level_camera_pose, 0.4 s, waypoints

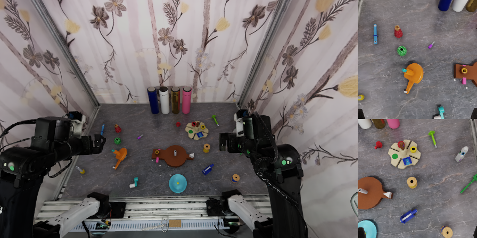R 218 513 327, -5 73 69, 100 3 4, 100. L -345 514 317, 3 72 69, 100 -5 1, 101. Camera 877, 0 77 64, 100 0 0
R554628332495573569600503504100 L414628329503572569600495501101

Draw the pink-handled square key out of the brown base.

R554626330494574567600504504100 L414627328504574567600496498101
